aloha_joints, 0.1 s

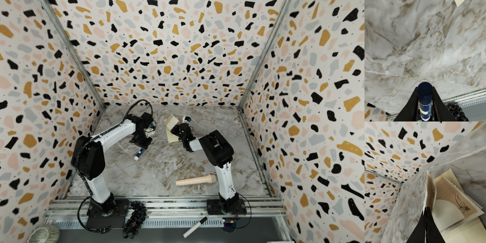R joints 30 122 60 42 2 52, 481 -24 82, 82 45 -34, 7 -68 -73, 2. L joints -27 105 84 -69 0 1, 305 151 107, 1 0 -100, -46 -89 0, 24. Camera -132 -58 884, 63 -2 -77, -1 -100 2
[-0.479, 1.837, 1.474, -1.200, -0.007, 0.011, 0.25, 0.528, 2.128, 1.054, 0.725, 0.030, 0.904, 0.02]

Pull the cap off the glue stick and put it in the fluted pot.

[-0.479, 1.837, 1.474, -1.200, -0.007, 0.011, 0.10, 0.510, 2.149, 1.030, 0.770, 0.002, 1.178, 0.00]
